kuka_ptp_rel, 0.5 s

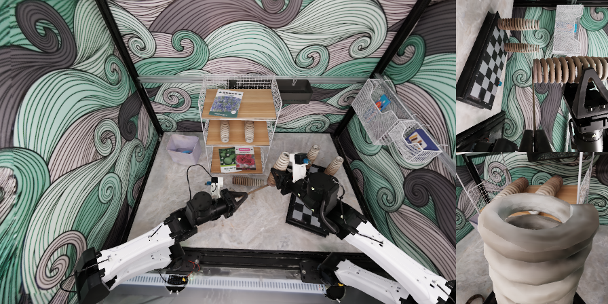R joints 42 57 52 -10 9 14, 281 -84 320, 81 52 -25, 49 -85 -20, 47. L joints -50 47 30 7 6 -90, 195 38 259, 54 -83 -17, 11 -14 98, 3. Camera -101 60 897, 61 7 -79, 8 -100 -2

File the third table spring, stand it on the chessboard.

R: PTP_REL {A1 -0.16, A2 0.07, A3 0.25, A4 0.12, A5 0.50, A6 0.11}
R: GRIP(21.7)
L: PTP_REL {A1 0.05, A2 -0.60, A3 -0.19, A4 -0.80, A5 0.12, A6 0.05}
L: GRIP(0.0)
